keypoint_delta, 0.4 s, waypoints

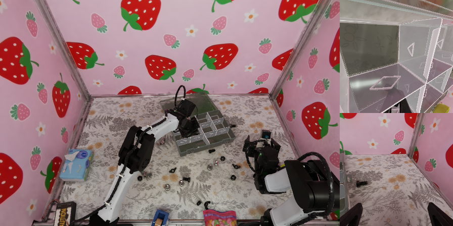R 398 785 484, 29 22 93, 96 -12 -27, 96. L 119 859 578, 52 83 21, 80 -56 24, 12. Camera 900, -2 77 64, 100 2 0

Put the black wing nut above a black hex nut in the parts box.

R500500500 L501496505490503505510490512
